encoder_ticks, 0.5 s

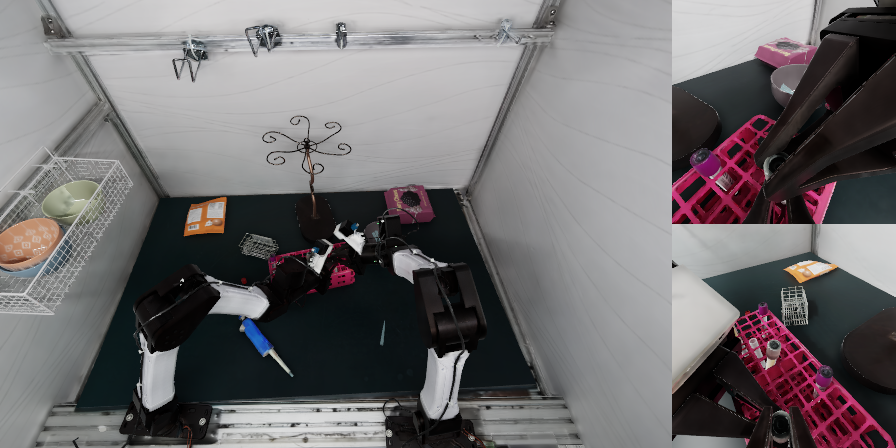R joints 12 111 67 -2 -58 -34, 407 -70 117, 18 90 -39, 96 -24 -11, 15. L joints -44 118 57 41 -5 -2, 400 -61 85, 73 -60 -33, -63 -78 1, 11. Camera -112 -110 876, 64 5 -77, 6 -100 -1
2184,3308,2812,2030,1390,1666,15,1548,3386,2698,2516,1996,2027,11

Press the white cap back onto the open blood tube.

2181,3329,2830,2007,1380,1613,0,1549,3380,2700,2505,1998,2034,23
